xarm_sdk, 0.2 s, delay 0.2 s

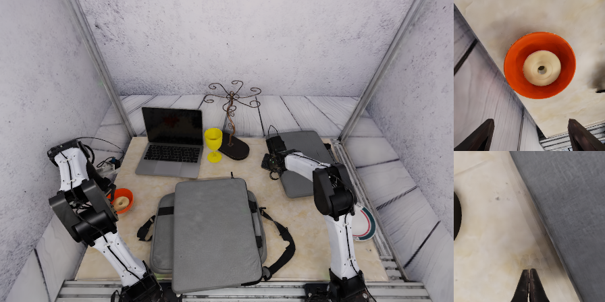R 530 -147 31, 52 5 -85, -27 -94 -22, 0. L 304 527 139, -1 0 -100, -43 -91 0, 75. Camera -128 63 876, 66 0 -75, 0 -100 1
right.set_servo_cartesian([529.9, -146.6, 30.6, -165.8, -28.2, -22.6])
right.set_gripper_position(0)
left.set_servo_cartesian([303.9, 526.7, 139.1, 180.0, 0.3, -25.2])
left.set_gripper_position(707)

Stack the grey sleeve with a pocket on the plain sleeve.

right.set_servo_cartesian([556.7, -176.9, 18.0, -168.6, -26.5, -25.9])
left.set_servo_cartesian([303.8, 526.6, 139.1, 179.9, 0.4, -25.2])
left.set_gripper_position(712)
